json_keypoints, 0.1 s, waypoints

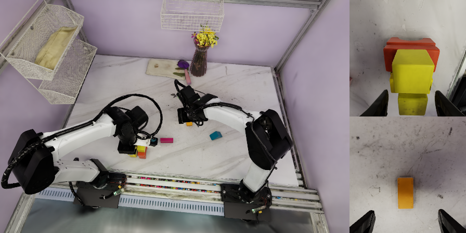R 313 -55 72, 38 7 -92, 21 -98 1, 81. L 140 189 68, 0 0 -100, -100 -1 0, 53. Camera -129 -6 832, 50 3 -87, 9 -100 2
{"right": {"points": [267.7, -64.0, 182.5, 302.1, -5.8, 71.2, 323.3, -104.8, 72.0]}, "left": {"points": [140.5, 189.1, 188.2, 103.8, 188.8, 68.3, 176.8, 189.8, 68.2]}}

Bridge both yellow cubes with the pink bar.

{"right": {"points": [267.2, -63.7, 182.5, 301.4, -5.4, 71.1, 323.4, -104.3, 72.2]}, "left": {"points": [136.4, 192.9, 217.6, 98.7, 193.9, 97.9, 172.6, 193.8, 97.4]}}
